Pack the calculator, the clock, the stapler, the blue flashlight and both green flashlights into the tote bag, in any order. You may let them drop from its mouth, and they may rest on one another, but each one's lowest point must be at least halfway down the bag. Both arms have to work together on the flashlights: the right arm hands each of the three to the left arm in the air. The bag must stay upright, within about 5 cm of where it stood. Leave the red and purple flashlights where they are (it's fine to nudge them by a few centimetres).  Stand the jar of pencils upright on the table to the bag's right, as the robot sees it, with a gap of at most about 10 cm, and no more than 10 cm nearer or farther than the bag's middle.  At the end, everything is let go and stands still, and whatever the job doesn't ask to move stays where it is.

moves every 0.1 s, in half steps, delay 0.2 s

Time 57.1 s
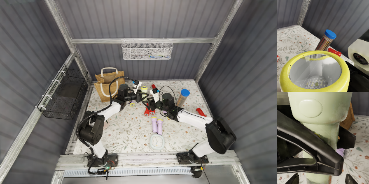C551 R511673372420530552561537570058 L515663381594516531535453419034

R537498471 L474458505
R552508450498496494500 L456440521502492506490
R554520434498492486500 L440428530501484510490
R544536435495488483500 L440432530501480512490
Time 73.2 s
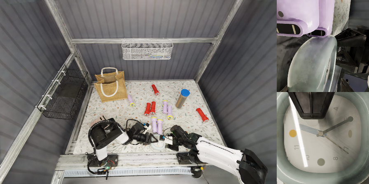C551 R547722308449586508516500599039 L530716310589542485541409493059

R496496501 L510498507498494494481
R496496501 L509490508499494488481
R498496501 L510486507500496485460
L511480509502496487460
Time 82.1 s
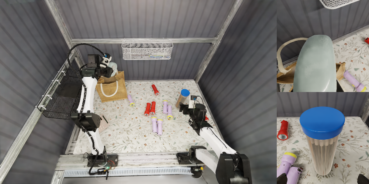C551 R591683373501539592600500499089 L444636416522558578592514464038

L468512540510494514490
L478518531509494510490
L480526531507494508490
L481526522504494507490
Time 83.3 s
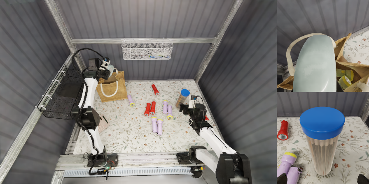C551 R591683373501539592600500499089 L437647424514558580591524466038

L490474503509494504490
L490474503509494504490
L492476502509496502490
L494482502506496500490
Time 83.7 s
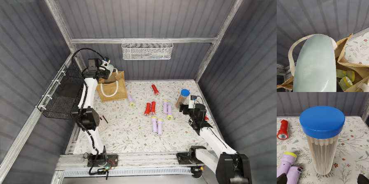C551 R591683373501539592600500499089 L436646424513557581591525468038

L497492503
L499502502
L501508502
L501508502
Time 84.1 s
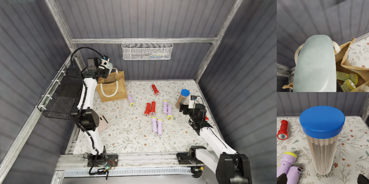C551 R591683373501539592600500499089 L435642424511554583591528470038

L501508502
L501508502
L501508502
L501508502
L501508502
L502506501
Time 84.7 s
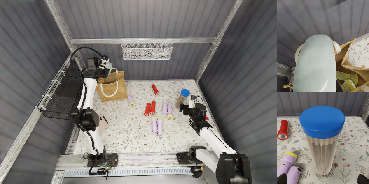C551 R591683373501539592600500499089 L435642424511554583592527470038

L501506502
L501506502
L501506502
L502506499
L502506501
L500506500
L501506502
R498502523 L500506500
R499504546 L500506500
R498508573 L500506500
R498506588 L500506500
R500496566506500500500 L500506500
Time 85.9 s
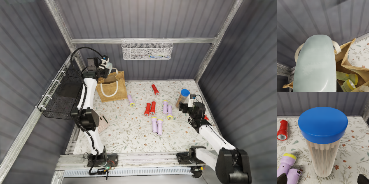C551 R591685378501542591600500500089 L435642424511554583592527470038

R499490563509500502500 L502528499
R501492562508500500500 L500548500
R501500562 L500564500
R500506552 L501542498507502502490
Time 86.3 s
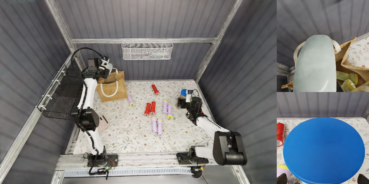C551 R591685389500541591600500500089 L435650424511558581592525469038

R500504529 L500504500518502503490
R501502516 L501476502524502504490
R500502508 L501448504526502503490
R500504506 L501444502521502502490
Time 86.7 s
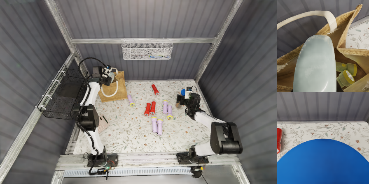C551 R591685395500540592600500500089 L435666423511563577592523468038

R499504504501500502460 L501446502518502503524
R499506504501500502460 L502448499515502502524
R499506504500500500460 L501450498515500502522
R499506502500500500460 L500456494511500503500
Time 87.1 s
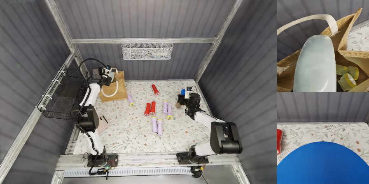C551 R591685395501540592600500499063 L435665425512559580592524469060

R500506500500500500460 L500466492509500502500
R499506498500500500460 L500486494
R499480498 L499486482
R499456498 L496480470494500502500
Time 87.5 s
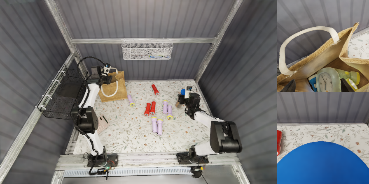C551 R591685395501539592600500499064 L435657424511553584592527471060

R499426498 L494470443490494503496
R497398497 L490462424489490505500
R497372497506498500490 L489462412488484508500
R499386498511500501490 L491486434487486506500
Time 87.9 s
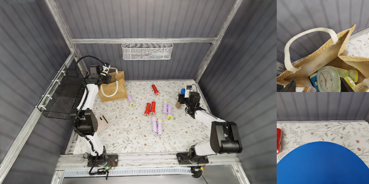C551 R591683395500545589600500500064 L435652418510553584592528472057

R479400506511494501490 L491508434483482507494
R459418510508488500490 L492526427477480507494
R440416517508482500490 L495530410473476508500
R455422517510486499490 L496518428479480506500
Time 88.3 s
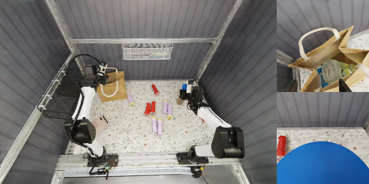C551 R588671397498544590600500502064 L433645408502554584592531477052

R448434521510484499490 L495512424481476507494
R438446524508482500490 L492520421480474510494
R421448529508476500490 L492532409476470511500
R438446524510480499490 L491530426479476508500
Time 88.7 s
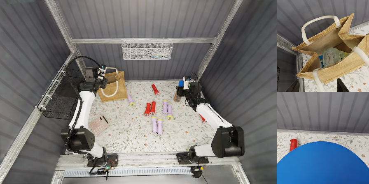C551 R580665400491544589599500510064 L433643396493558581593534484046

R438442522513482501490 L489534424480472510495
R434440525515482500490 L488542422478470510495
R419440530515480500490 L493552410475466514500
R436444525513484502490 L490542428478472510500
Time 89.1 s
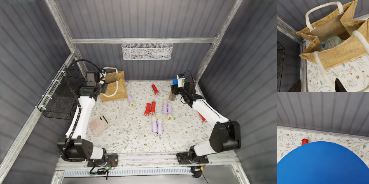C551 R569663404482545587598500520064 L433645385482562576593537492042

R438448522513484502490 L486546429479470512500
R434450523513484502490 L486554429479468514500
R418450528513482502490 L493568419475466515500
R433452521513486502490 L491554434479472514500
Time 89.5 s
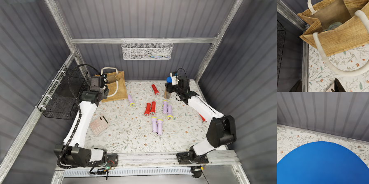C551 R557662407475545586596500528064 L434649374471566569591541499042

R435454521513488502490 L486556437482468516495
R436456523514488504490 L486562435482466516495
R421458529514488504490 L492576427480466518500
R437458520514490504490 L489560441482470516500
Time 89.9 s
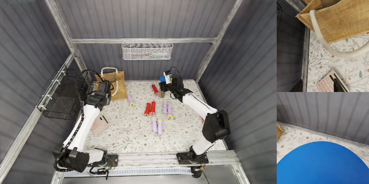C551 R545663411468546583593500536064 L435657366462569561589545505037

R437460520514492504490 L486560446484470517500
R436458523516492506490 L487562448487470518500
R423458530516492506490 L492582442481470522500
R438456524516494506490 L491566453483474520500
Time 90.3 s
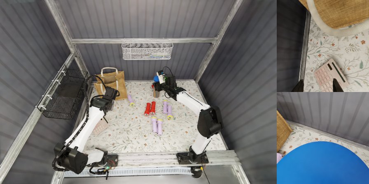C551 R534666413463547580590499543064 L436667359453571552587548512037

R438456524515494508490 L489564455483474521500
R437452527515494508490 L491568455483472521500
R426452534517494510490 L493582446480472525500
R441456525515496508490 L489564453482476524500
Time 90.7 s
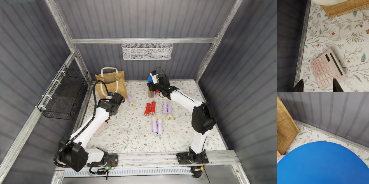C551 R522668416458547578588499548064 L438677353446572543584552518037

R437464520513494509490 L486558458484474523500
R434462525513494509490 L488554464484474525500
R423460530513494511490 L489566462481472528500
R440456524511496509490 L487552462481478526500
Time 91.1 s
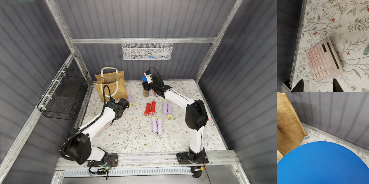C551 R511671419454546576585499552064 L439688349439573532579556524037

R443472519509496510490 L483540471481476528500
R444484522509496508490 L482532482481474528500
R440492530509496510490 L486536487477472529500
R454486522509498508490 L487518489482480526500
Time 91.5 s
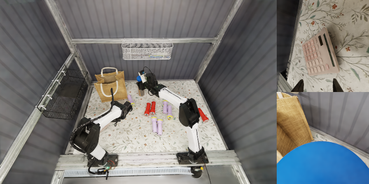C551 R500673422450545574583499556064 L440698347432571519572562529037

R469490515509498508490 L484506496484480523500
R482484516511500509490 L482498503482478524500
R485478521513502511490 L481500507478478525500
R486476523514502513490 L480504502476480524500
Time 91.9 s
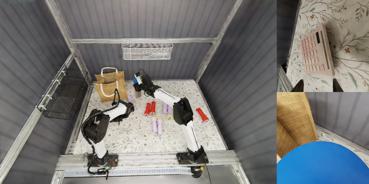C551 R494682423449548572581499558064 L441703350427567510566567535037

R487466520516502512490 L480496487475486522500
R489452518517502514490 L475494484477488521500
R491452513513502511490 L472496483477490521500
R493452512513502511490 L470498484476492519500
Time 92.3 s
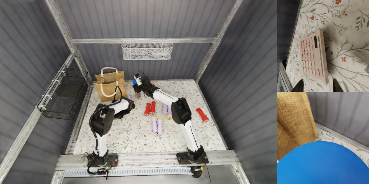C551 R493685424449547572581499558064 L440705353424565502561570538037

R493452510513502511490 L471500486476494519500
R493452510513502511490 L473498487478494519500
R495452510513502511490 L474498489478494519500
R495456510511502509490 L476496488478496519500
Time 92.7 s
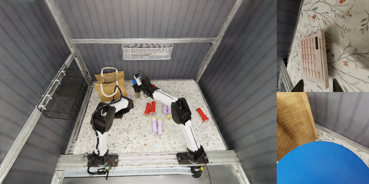C551 R493685425449546573582499558064 L438707354423564497558571540037

R496462507509500508490 L479492483478498519500
R499468504506500505490 L482490480480500516500
R499476504 L484488480480500516500
R501482502 L484488480480500516500
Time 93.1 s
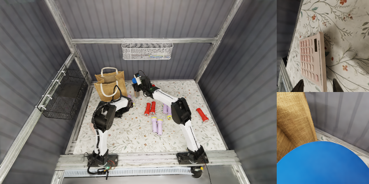C551 R492681426448542574582500557064 L437708355423563495556572540037

R502488499 L484488480480500516500
R502494499 L484488480482502516500
L484484482485502513500
R504498499 L488484487489502512500
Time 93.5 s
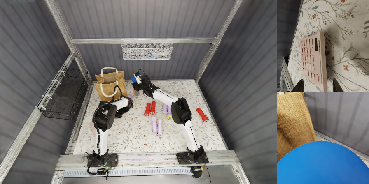C551 R491680426448541575582500557064 L437708354421561492554575538037

R501498498 L491486490492502509500
R504498499 L494492493493502506500
R504498499 L497496497
hold
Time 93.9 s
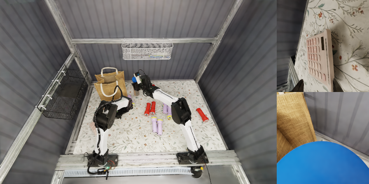C551 R491680426448541575582500557064 L435706353418557490551579534037

hold
hold
hold
hold
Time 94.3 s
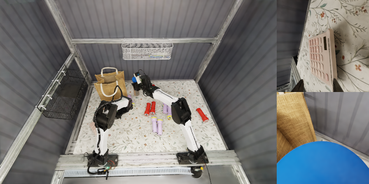C551 R491680426448541575582500557064 L435706353418556490550580533037

hold
R499496498
R499496498
R500496500
R502496499
R502496499
R500496500
R500496500
R500496500
R500496500 L492518500501498498500
R500496500 L481532499501496498500
R500508500 L467546495499494498500
R500520500 L458554491498494501500
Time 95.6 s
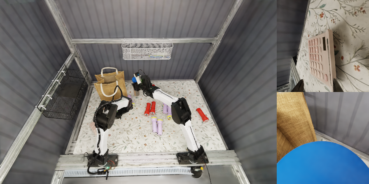C551 R492680426448541575582500557064 L435707353418557490551579535037

R500530500 L458550493
R500540500 L463542496500498500500
R500538500 L464532498
R499534502 L464528498
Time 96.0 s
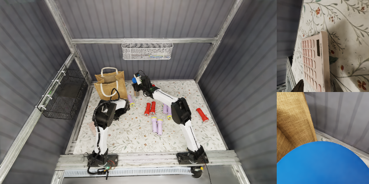C551 R492683426448542574582500557064 L428715351419557486550579535037

R497530503 L468522497
R497532505 L472516498
R497530503 L482508501
R497532503 L490504501
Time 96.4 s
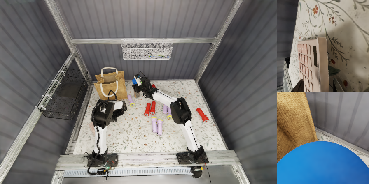C551 R492685425448541575582500557064 L424718351420557485550579535037

R497532503500500500529 L494504500
R499530502500500500529 L495504497
R499532502499500498525 L495504497
R501548498492500494500 L495504497
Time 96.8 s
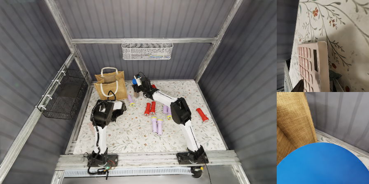C551 R491682426447537576582500557090 L423718351419557486550580534037

R503560495490500493500 L497504497
R505560494487500491500 L497504497
R503554495490500493500 L499504496
R501542498492500494500 L501504498503498497464
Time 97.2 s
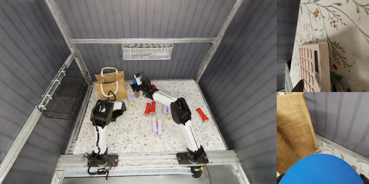C551 R491683426446536577582500557091 L422718351418555487549581533037

R501540498492500494500 L501504498503498495464
R501538498492500494500 L501496498501498498486
R499532498493500496500 L511508503507496490489
R500524500 L512508505507496490489
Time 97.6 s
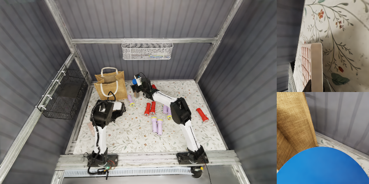C551 R492685426447538576582500557091 L421718351416552487547583532013

R500512500 L511510503505496490489
R503478495 L518486505504496493490
R506452492 L526462503502496493490
R510420485 L535426498508498491490
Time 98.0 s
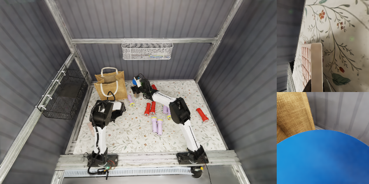C551 R492689426448541575582500557091 L421717351416553488547582533013

R515386479 L539392491512500492490
R519352472508500506500 L530390466521506492490
R517354479513500509500 L508410464511508503490
R518348476513500511500 L489422447515510508490
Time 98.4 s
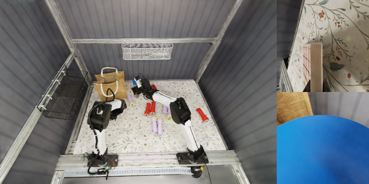C551 R494688423449547572582500558091 L428709352425566493557569544012

R530368458510500507500 L484426446519510509490
R541380440507500504500 L486414446529514506490
R552390427507500504500 L491396469537514504490
R555396424510500505500 L491392484537514506490
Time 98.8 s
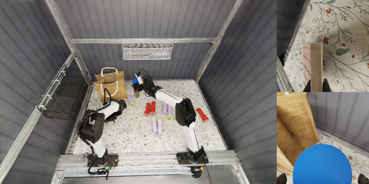C551 R497674418449545573582500558091 L430700344431572504563558552012

R546414435510500507500 L488410489526510511490
R541434440508500506500 L488412493520510513490
R540444443510500507500 L489404499520510513490
R540448443510500507500 L491390505524510512490
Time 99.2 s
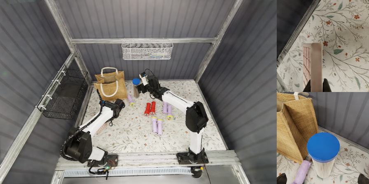C551 R504667407448545573582500558091 L432688344438575522570540560012

R533440455513500509500 L493380512526510511490
R522428469515500510500 L492380515524510512490
R516430477516500512500 L492384515520510513490
R511438482513500511500 L488410508513508515490
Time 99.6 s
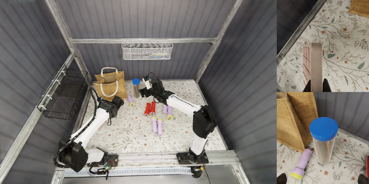C551 R510667399449547572582500558091 L434675347444575536574525562012

R509444489513500509500 L488410508515506515490
R505444494513500509500 L488406510517506514490
R505444494513500509500 L492392515522506510490
R503444495513500509500 L489408512518504513490
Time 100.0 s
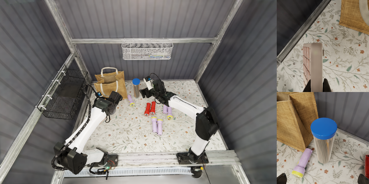C551 R511667398449546572582500558091 L436664350448573544577517561012

R503444495513500509500 L489410512518504513490
R503448495513500509500 L489408513518502511490
R501464498508500506500 L492394521524502510490
R500488500 L489412518520500511490
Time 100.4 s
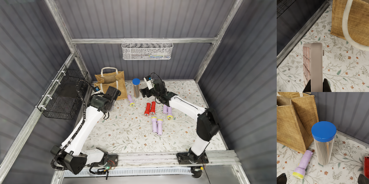C551 R511661397447541574582500558091 L438652353453570554580507560012

R498506501 L488424524518498511490
R499510502 L491426534520498511490
R499510502 L494412545525496507490
R501510502 L488422537523494508490
